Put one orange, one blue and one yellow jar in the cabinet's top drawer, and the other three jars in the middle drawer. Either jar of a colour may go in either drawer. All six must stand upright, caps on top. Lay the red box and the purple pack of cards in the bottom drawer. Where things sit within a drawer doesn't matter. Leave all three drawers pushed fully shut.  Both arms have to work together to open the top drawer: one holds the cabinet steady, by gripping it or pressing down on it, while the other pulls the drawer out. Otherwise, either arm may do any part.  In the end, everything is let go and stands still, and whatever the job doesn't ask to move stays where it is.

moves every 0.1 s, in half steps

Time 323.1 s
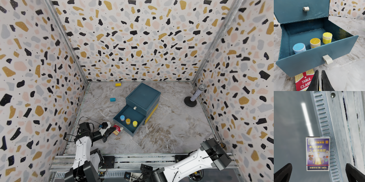C550 R504713256470595506520500598091 L464696328584526547549498413007

hold
hold
hold
hold
L503498511497498498500
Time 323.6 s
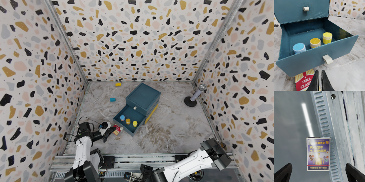C550 R504713256470595506520501598091 L464696328584526547549498413007

L504498521495496497500
L505496526497496498500
L503494530
L504494533502494504500
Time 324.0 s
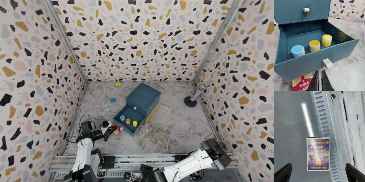C550 R504713256470595506520501598091 L466696329586525545548494412007

L503498534503492506500
L503498539505492508500
L502494543506490506500
L503492546508490507500
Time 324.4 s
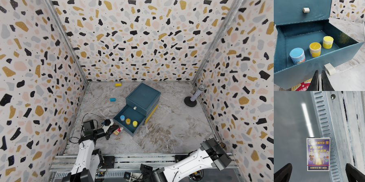C550 R504713256470595506520501598091 L469697332586525544547493412007

L505492547508490507500
L506492552510490506500
L507492555510488506500
L509490559510488506500
